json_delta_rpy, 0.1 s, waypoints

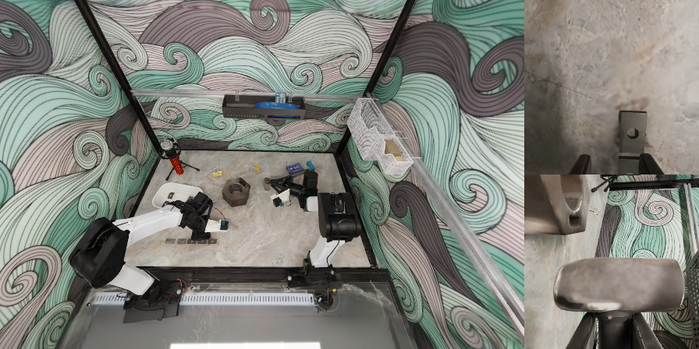R 382 -196 156, 55 81 -19, 16 12 98, 20. L 206 107 52, 0 -25 -97, -99 10 -3, 34. Camera -146 -61 882, 62 -10 -77, -12 -99 3

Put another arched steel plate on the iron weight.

{"right": {"position": {"x": -0.3, "y": 0.3, "z": -0.2}, "rotation": {"roll": 0.2, "pitch": -0.2, "yaw": -0.3}, "grip": 0.00}, "left": {"position": {"x": 28.6, "y": 37.9, "z": 22.3}, "rotation": {"roll": 1.4, "pitch": 0.9, "yaw": 11.9}}}
